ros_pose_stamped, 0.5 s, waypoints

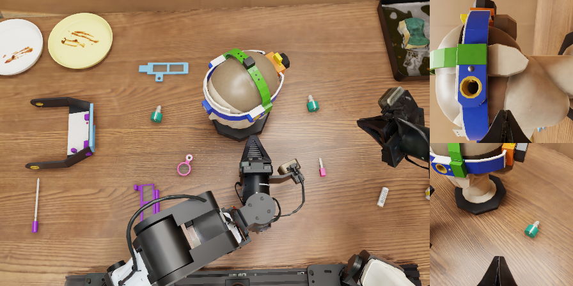R 295 -251 218, 57 59 -57, 71 -70 -1, 0. L 302 -40 128, 100 -2 -1, -1 0 -100, 0. Camera 36 34 888, 33 1 -94, -3 -100 -3
right_pose: {position: {x: 0.2955, y: -0.2511, z: 0.2185}, orientation: {x: -0.820, y: -0.338, z: -0.425, w: 0.183}}
right_gripper: {position: 0.0000}
left_pose: {position: {x: 0.3018, y: -0.0402, z: 0.1284}, orientation: {x: -0.495, y: 0.508, z: -0.504, w: 0.492}}
left_gripper: {position: 0.0000}

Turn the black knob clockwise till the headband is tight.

right_pose: {position: {x: 0.2955, y: -0.2511, z: 0.2184}, orientation: {x: -0.820, y: -0.338, z: -0.425, w: 0.183}}
left_pose: {position: {x: 0.3263, y: -0.0405, z: 0.1278}, orientation: {x: -0.501, y: 0.503, z: -0.504, w: 0.492}}
